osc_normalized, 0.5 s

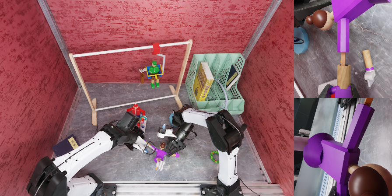R 160 -49 104, -69 59 -43, 63 18 -76, 14. L 213 78 141, 20 -54 -82, -67 53 -52, 26. Camera -119 73 890, 63 -1 -77, 0 -100 2

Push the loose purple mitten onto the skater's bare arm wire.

[0.010, 0.012, 0.006, 0.005, -0.001, -0.005, 1.00, -0.047, -0.066, -0.011, -0.011, -0.001, -0.013, 1.00]
